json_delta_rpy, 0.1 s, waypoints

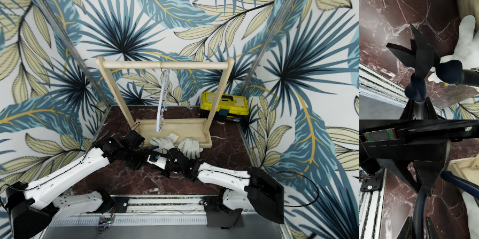R 157 60 146, 14 85 -51, 99 -17 -2, 17. L 176 113 147, 6 -31 -95, 85 -49 21, 14. Camera -40 -60 796, 62 -2 -78, -1 -100 2

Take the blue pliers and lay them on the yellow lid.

{"right": {"position": {"x": 2.5, "y": 2.1, "z": -1.9}, "rotation": {"roll": 0.1, "pitch": -0.3, "yaw": -1.1}, "grip": 0.16}, "left": {"position": {"x": 0.0, "y": -0.1, "z": 0.0}, "rotation": {"roll": -0.5, "pitch": -0.1, "yaw": 0.1}, "grip": 0.00}}
